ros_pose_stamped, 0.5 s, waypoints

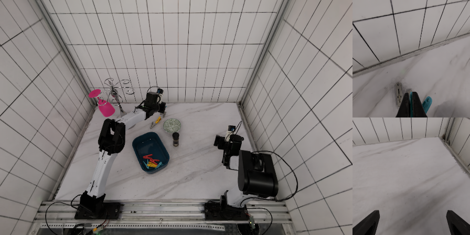R 376 -357 83, 89 -7 -44, -11 -99 -7, 93. L 627 28 110, 77 -34 -53, -39 -92 3, 3. Camera -145 -74 870, 65 1 -76, 1 -100 -1
right_pose: {position: {x: 0.3763, y: -0.3569, z: 0.0827}, orientation: {x: 0.848, y: -0.063, z: 0.527, w: 0.000}}
right_gripper: {position: 0.0926}
left_pose: {position: {x: 0.6270, y: 0.0281, z: 0.1096}, orientation: {x: 0.860, y: -0.164, z: 0.470, w: 0.110}}
left_gripper: {position: 0.0031}

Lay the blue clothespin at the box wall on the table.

right_pose: {position: {x: 0.3764, y: -0.3568, z: 0.0827}, orientation: {x: 0.848, y: -0.063, z: 0.527, w: 0.000}}
left_pose: {position: {x: 0.6633, y: 0.0475, z: 0.0602}, orientation: {x: 0.853, y: -0.159, z: 0.488, w: 0.091}}
left_gripper: {position: 0.0161}
